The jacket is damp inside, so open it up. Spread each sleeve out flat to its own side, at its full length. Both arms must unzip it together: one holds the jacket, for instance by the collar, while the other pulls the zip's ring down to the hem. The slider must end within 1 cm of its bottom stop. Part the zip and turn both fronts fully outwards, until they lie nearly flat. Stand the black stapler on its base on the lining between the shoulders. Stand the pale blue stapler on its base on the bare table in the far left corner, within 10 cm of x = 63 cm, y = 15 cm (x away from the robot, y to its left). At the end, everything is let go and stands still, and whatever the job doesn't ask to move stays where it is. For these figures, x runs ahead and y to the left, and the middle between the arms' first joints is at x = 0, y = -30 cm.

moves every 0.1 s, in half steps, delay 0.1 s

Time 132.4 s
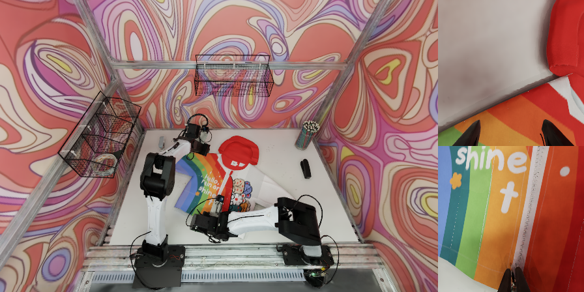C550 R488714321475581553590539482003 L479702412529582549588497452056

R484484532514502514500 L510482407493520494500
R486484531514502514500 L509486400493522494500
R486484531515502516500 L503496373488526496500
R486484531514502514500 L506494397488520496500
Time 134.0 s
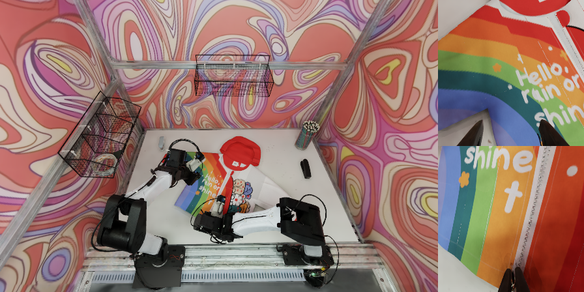C550 R487714322468578554587547484003 L472695369540579546568509427051

R494488517508502503500 L535542354476530494492
R496488512508502503500 L531538377476526494495
R497490510507502502500 L527534389476522494494
R498490505505502502500 L523534397474520495488
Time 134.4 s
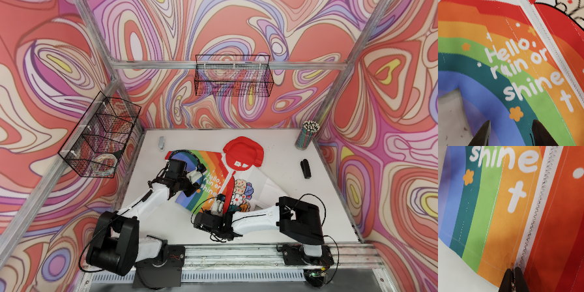C550 R487714324467576556586549484002 L474697356544580542559510420037

R497490503 L522538395474518495488
R496490501 L520534400474518495493
R496492500 L518534406475516497500
R496492500 L516532413475514497500
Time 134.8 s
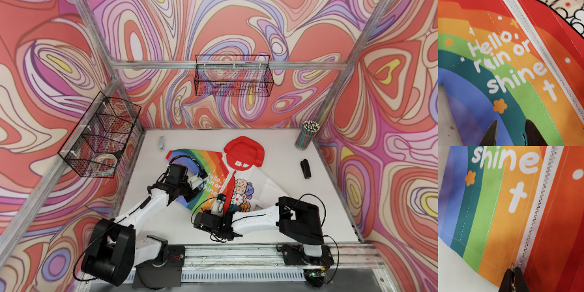C550 R487714324468575557586549484002 L476698350546580539554510416025

R496492500 L517534415475512497500
R495492498 L513534416473512497500
R495494498 L511534417473512497500
R495494498 L510532419473510497500
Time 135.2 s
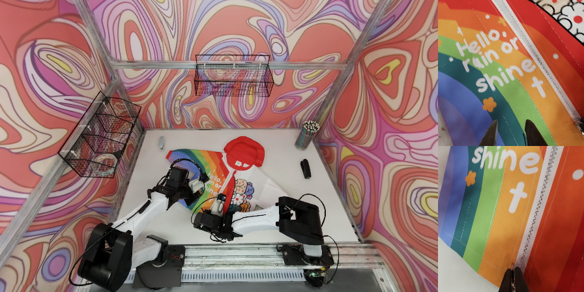C550 R487714325468575558586549484002 L477699347547580538551510415025

R496494500 L509532422473510497500
R496494500 L507532427473508497500
R496494500 L506532431473508497500
R496494500 L507532433473508497500
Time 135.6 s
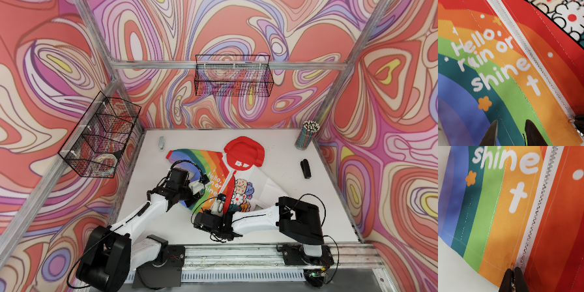C550 R487714325468575558586549484002 L478699345548580537550510414025

R496494500 L505532434473506497500
R496494500 L505530434473506497500
R497494499 L503526441476506498500
R497494499 L502518459482502498500
R497494499 L501512474487500499500
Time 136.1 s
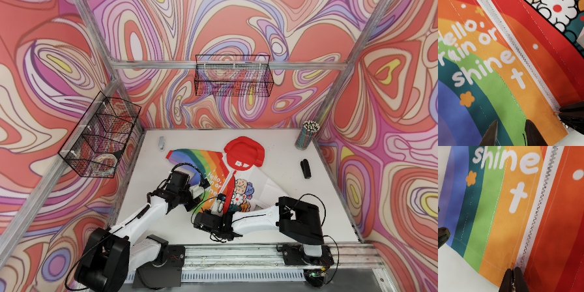C550 R487714325468575558586549484002 L478702339550581530547504412025

R497496499 L499508485491500499500
R498496501 L500502494
R498496501
R498496501
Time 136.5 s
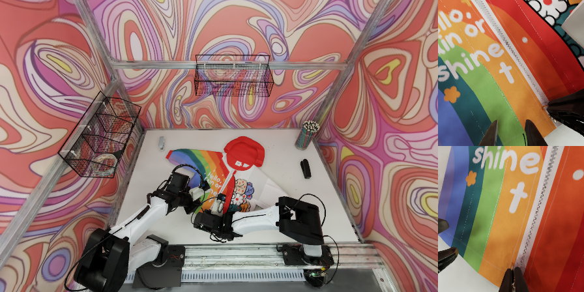C550 R487714325468575558586549484002 L479703336550582526547499412025

R497496499501500502505 L500498504
R497496499 L500498504
R498496501 L500498504
L500498504
L500498504
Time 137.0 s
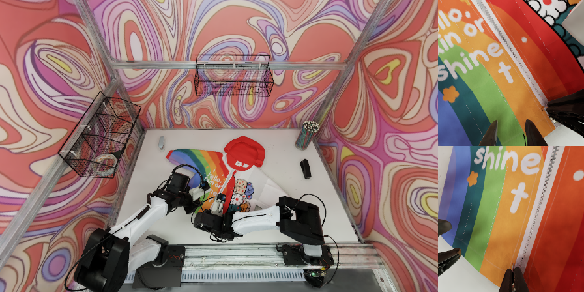C550 R487713325467575558586549484002 L479703336550583525547499412025

L500498504
L500498504
hold
R500500500499494498500
R500500500499488498500
R499500498499482498500
R500504496497478499500
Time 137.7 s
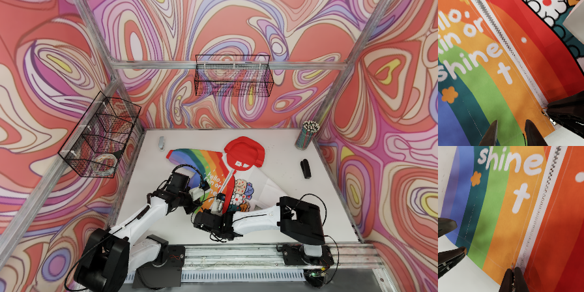C550 R486712325466574558586550487002 L479703336550583525547499412025

R502510495497476499500
R502512495497476497500
R500512494497474497500
R500510494497474497500
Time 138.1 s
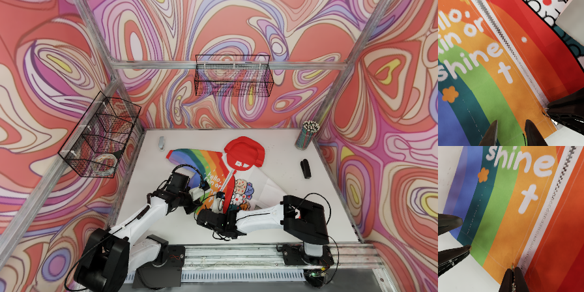C550 R487712325461574555586550494002 L479703336550583525547499412025

R500510494497474499500
R500510494497474499500
R500510494497478499500
R499510492497484499500
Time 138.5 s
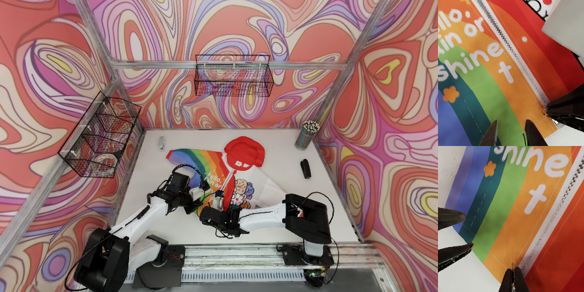C550 R487712325456574551586550502002 L479703336550582526547499412025

R499508492497490499500
R500508494497492499500
R500508494497494499500
R502508493497494499500
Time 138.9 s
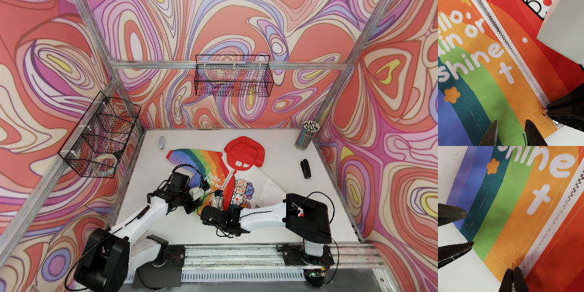C550 R486712325454574549587550506002 L479703337551582526547499412025

R502508495
R502506495
hold
hold
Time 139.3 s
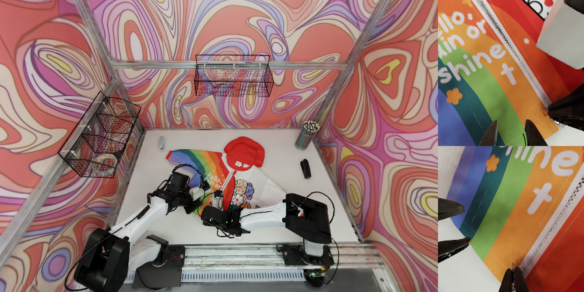C550 R487713324453575547587550507002 L479703337551582526547499412025

hold
R503502501500512500500 L507508495502512495500
R503502501500522500500 L514516491505524490500
R503502503500532500500 L520524486505534485500
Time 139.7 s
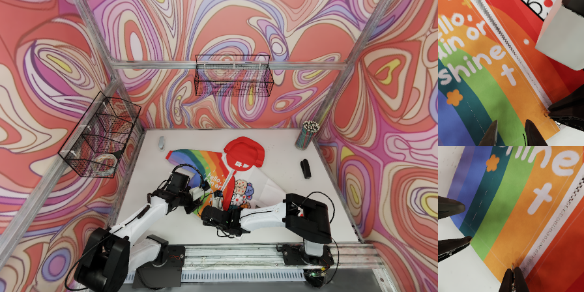C550 R486713324453575547586550507002 L479703337551582526546499411025

R502500506501538497500 L524530478504540481500
R502502506501542497500 L522534474504540481500
R505510507502544495500 L521532475506540481500
R512520508502534493500 L517530477504530483500
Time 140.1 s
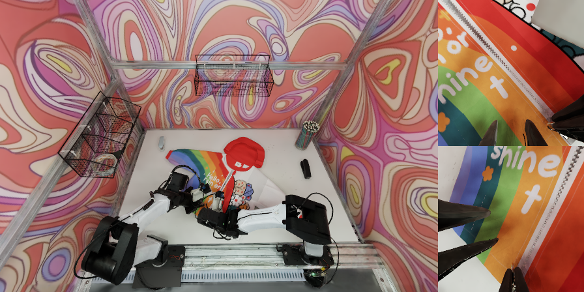C550 R485710324459574553585552493002 L482707337560578518530499405025

R514522508503524490500 L514526480502520489500
R514518508503516492500 L510524481501510491500
R509516507503512492500 L506524483500506494500
R507514506503510492500 L504526481496504495500
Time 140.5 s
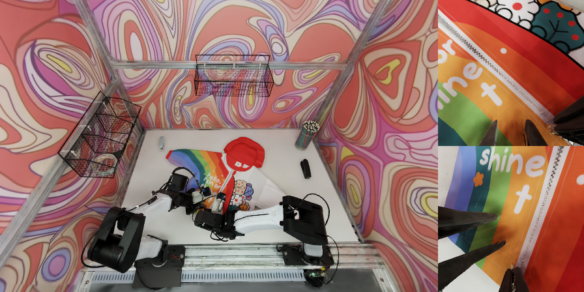C550 R486711324464575556584552485002 L483710336565574515521501402025

R507514506503508492500 L503528480495504498500
R506512504504506494500 L501526480495504498500
R505508502502504495500 L500520478495502498500
R503504501 L500516478495502498500
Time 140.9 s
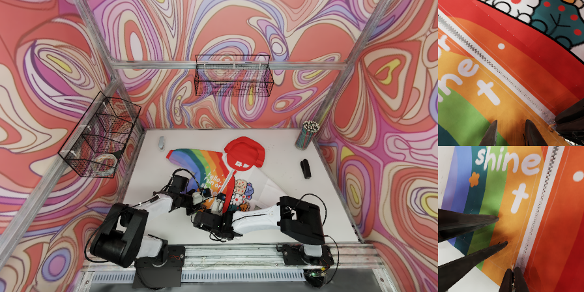C550 R487713325467575558585550483002 L483713337566574515521502402025

R503504501 L500514477493502498500
L500514477493502498500
L500514477491502499500
L499514475491502499500
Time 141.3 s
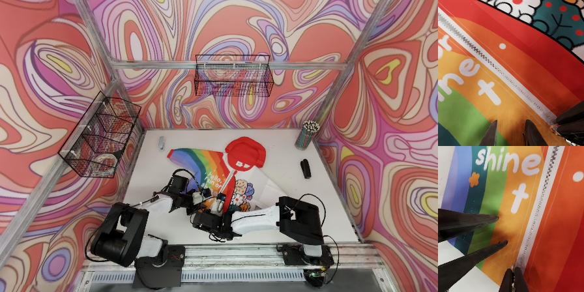C550 R487713325468575558585550483002 L484713337566573516520503402025

L498514477491502499500
L497514480492502501500
L497510486494500502500
L496510484493500503500
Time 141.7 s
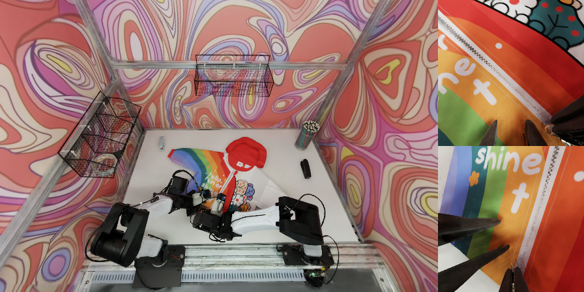C550 R487713325469575558585549483002 L484713336567572515520502402024

L495510487493500503500
L494510489494500502500
L496510489494500502500
L496510489494500502500
L496508489494500502500
L496508491494500502500
L496508491494500502500
L496508491494500502500
L496508491495500504500
L496508491
L495508491
L495508491
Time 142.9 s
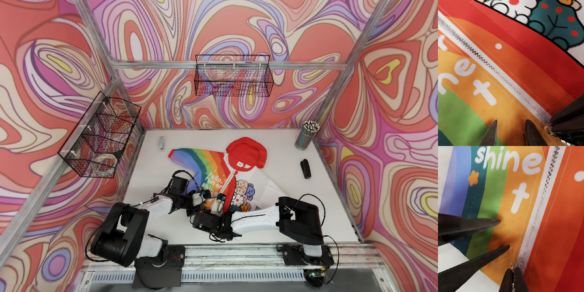C550 R487713325469575558585549483002 L484713336568572515519502402024

L495508493
L495508493
L495508493
L495508493
L495508493
L495508493
L495508493
L496504495
L499502498
L499502498495498504495
L499502498497498503495
L497502499497498503495
L498502501497500503495
R501498504 L498502501500500504495
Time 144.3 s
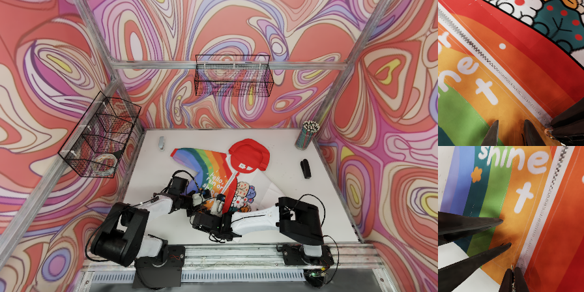C550 R486713324468575557585549483002 L484713335568572514520500402021

R504498505 L496502501500500504495
R504498505 L496502501500498504495
R504498505 L498502501500500504495
R504498505 L497502499499500503495
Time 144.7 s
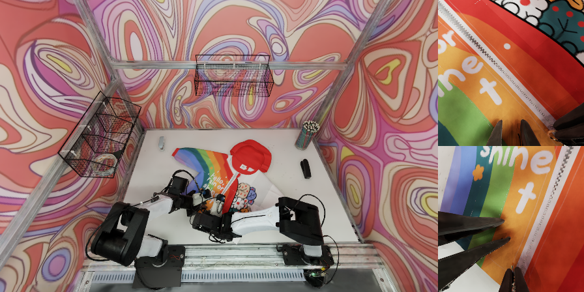C550 R486713324468575557585549483002 L484713336568572514520500402015

R504498505 L497502499499500503495
R504498505 L499502498499500503495
R504498505 L499502498499500503495
R502498506 L499502496
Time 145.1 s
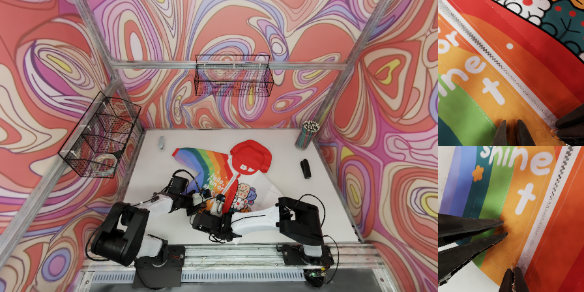C550 R486713324468576557585549483002 L484713336567572514520501402009

R502498506
R502498506
R502498506
R502498506
R502498506
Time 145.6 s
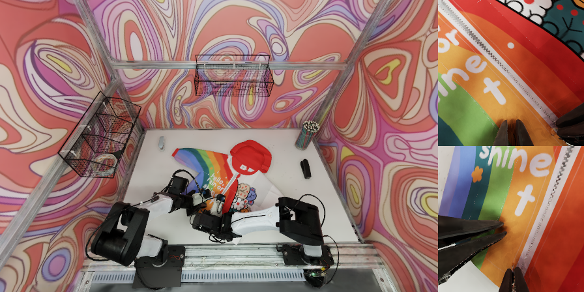C550 R486713324468576557585549483002 L484713336567573514520501402008

R501498504
R501498504
hold
hold
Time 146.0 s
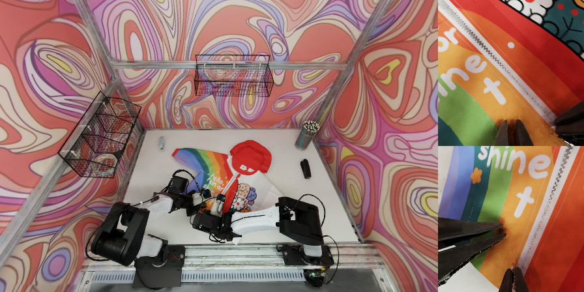C550 R487713324468576557586549483002 L484713336567573514520501402008

hold
hold
hold
hold
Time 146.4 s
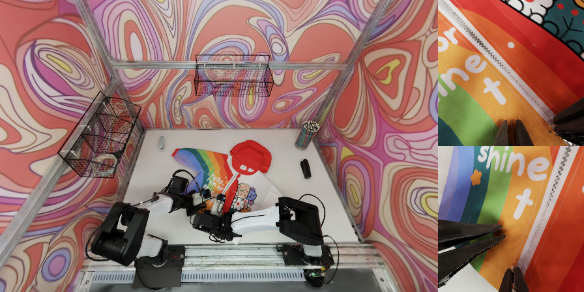C550 R487713324469575558586549483002 L484713336567573514520501402008

hold
L503500503500496500500
R497498499501496502500 L506498511500492500500
L508498514500488500495
R497498499501494502500 L510498520499486498495
R495496498501492502500 L507496525499482498495
R493496498499490503500 L506496528499478498505
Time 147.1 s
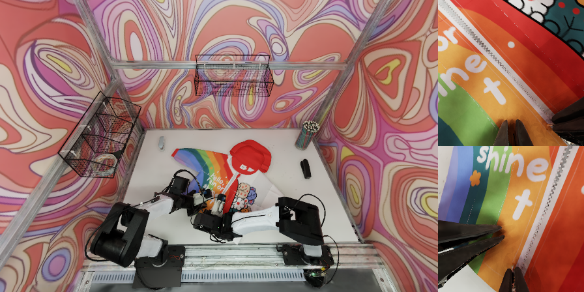C550 R488714325469575558586548484002 L484713336566574515521501402007

R490496497497486503500 L504496528500474496500
R489496493497484503500 L501496530500470496500
R486496490496480506500 L496496529503468497500
R483496489494478507500 L494494530503468497500
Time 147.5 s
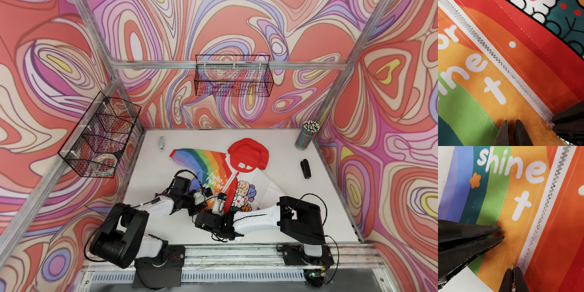C550 R489714326468574559587547488002 L485713337565574518528499404007

R482496486492476507500 L494494530503468497500
R480496486491476505500 L492494531503466497500
R478496482491476505500 L490494531503466497500
R478496481492474507500 L489494532506464498500
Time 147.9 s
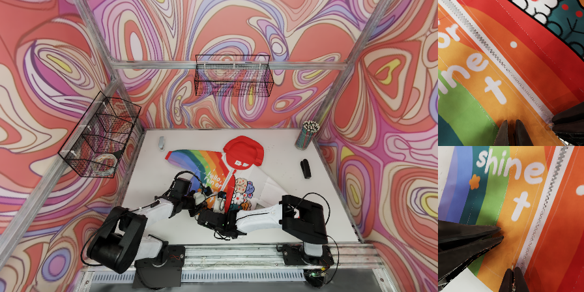C550 R489714327465574557588547493002 L485713337563574524537499407007

R477496479492474507500 L489492532505466496500
R476496477490472508500 L489490532504468494500
R476496475490476508500 L489488532501474487500
R477496472490480508500 L490484530499478481500
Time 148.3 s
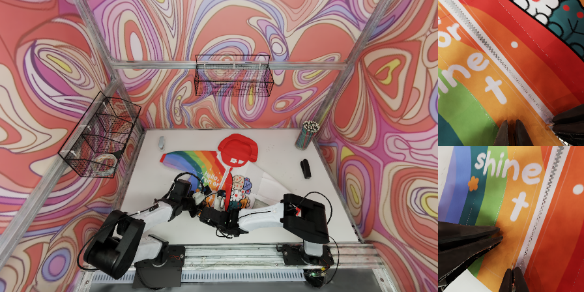C550 R489714327462574555588547499002 L484713338561574529546498411007

R476496471490484508500 L491480527500482477500
R478498470489484506500 L491478527498484473500
R480500471489486506500 L494474528499488470500
R483500472489486504500 L496470529499488470500
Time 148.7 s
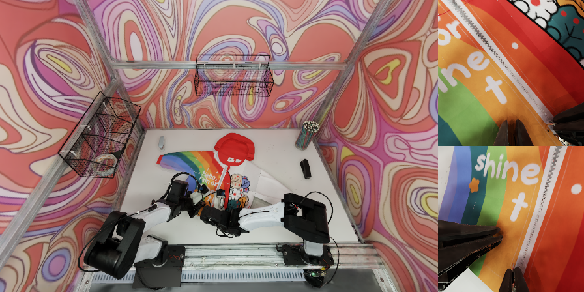C550 R489713328459573554588548501002 L482713338564571529549491413007

R486502473491488504500 L497466531501490468500
R489504476490490502500 L497462531502490467500
R493506481494494500500 L496456534503492463500
R496510482493494498500 L494452536505492462500
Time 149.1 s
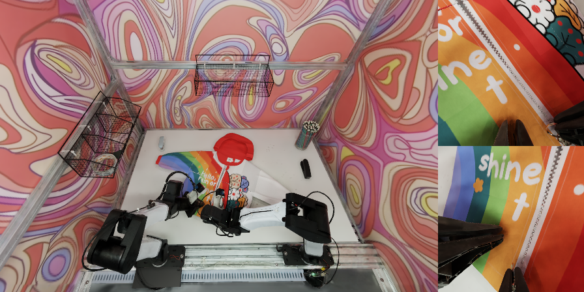C550 R487712327456573552586550503002 L481713337571566526550480416007

R501514485494496496500 L493450539507494463500
R503518486495496493500 L493448539510494464500
R508522486495498491500 L496448540513496467500
R510524488496498491500 L497446542514496469500
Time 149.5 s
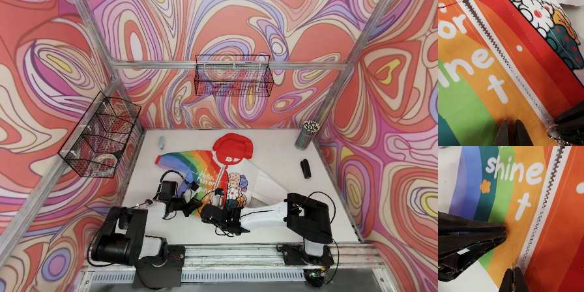C550 R485710326452572551584554504002 L479712337577559524549468419007

R513522495498500490500 L495440544518498468500
R516520503500504489500 L496438551523496470500
R518516508501504491500 L498436556529498476500
R515508511502506495500 L499438560536498482505
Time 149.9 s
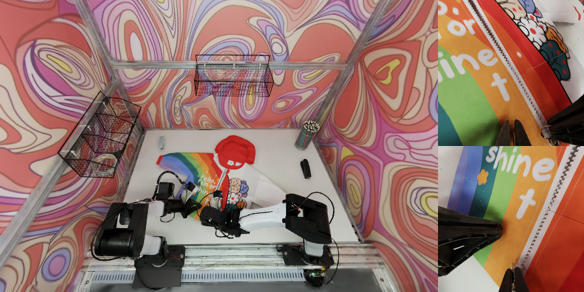C550 R486713323453575547586551505002 L478712335583553520547455424003

R503490514505506502500 L500444562538498488505
R501488515505506502500 L500446562539498490500
R500500500500500500500 L500500500500500500500
L500500500
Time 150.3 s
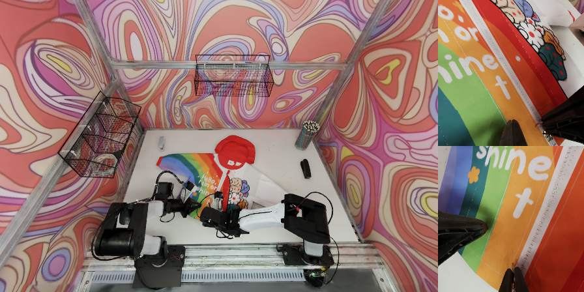C550 R487714323455576546587549504002 L478712335584551520547453425000

hold
L500492517513500499500
L501490525517500500500
L501490525519500499500
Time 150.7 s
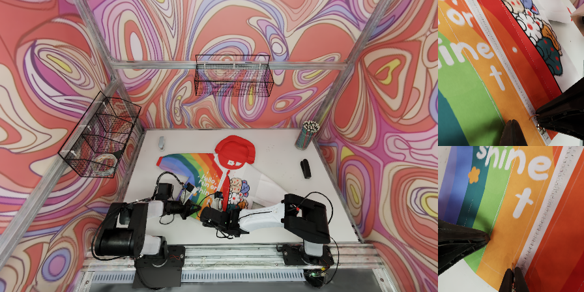C550 R487714323455577546587549504002 L478713332584552516547448429000

L501490525519500499500
L501490525517500500500
L500490523517500500500
L500490523517500500500
L500490522515500501500
L500492517513500499500
